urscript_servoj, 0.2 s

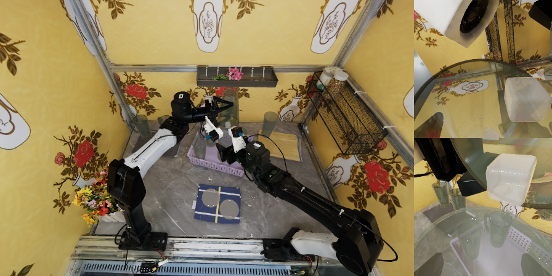R joints 42 73 54 7 7 2, 337 -33 302, 80 56 -21, 57 -82 0, 80. L joints -27 103 95 11 54 101, 401 -34 414, 19 -98 2, 23 2 -97, 80. Camera -120 16 883, 63 4 -78, 6 -100 -1
servoj([0.7275, 1.2788, 0.9460, 0.1213, 0.1183, 0.0327]) # right
rq_move(27) # right
servoj([-0.4626, 1.8003, 1.6611, 0.1898, 0.9382, 1.7700]) # left
rq_move(27) # left

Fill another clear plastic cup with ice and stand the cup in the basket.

rq_move(30) # right
servoj([-0.4641, 1.7875, 1.6483, 0.1944, 0.9017, 1.7813]) # left
rq_move(64) # left
